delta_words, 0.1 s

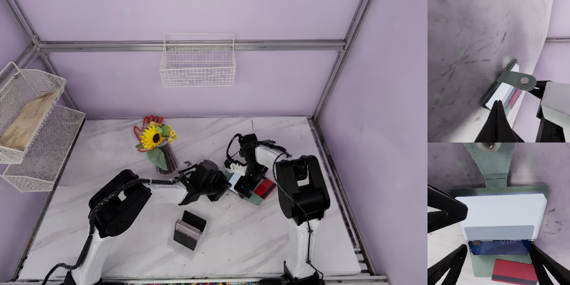R 133 864 479, -7 100 2, 56 2 83, 95. L 55 857 481, 64 65 41, 52 -76 39, 0. Camera 882, 0 78 63, 100 0 0

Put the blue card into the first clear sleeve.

R left 1 up 14 away 1 cw 1 open 1 L left 2 up 3 near 7 tipnear 1 cw 1 tipleft 1 open 1
